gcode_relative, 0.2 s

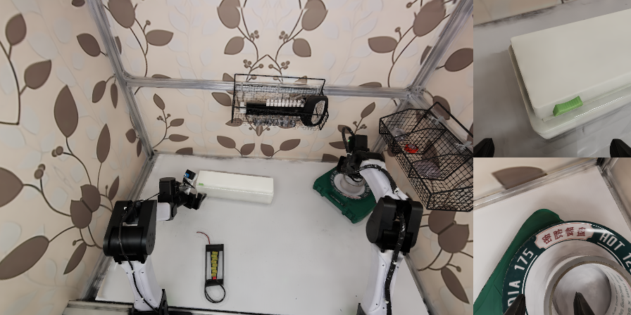R 568 -380 135, 53 -24 -82, -40 -91 0, 36. L 465 272 62, 75 -38 -55, -45 -89 1, 91. Camera -107 63 872, 70 4 -72, 6 -100 1

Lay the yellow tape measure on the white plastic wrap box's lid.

T1 G91 G1 X7.5 Y-3.9 Z18.5 A-2.1 B-6.4 C-1.0 S41.0
T2 G91 G1 X0.0 Y0.0 Z0.0 A0.0 B0.0 C0.0 S92.2
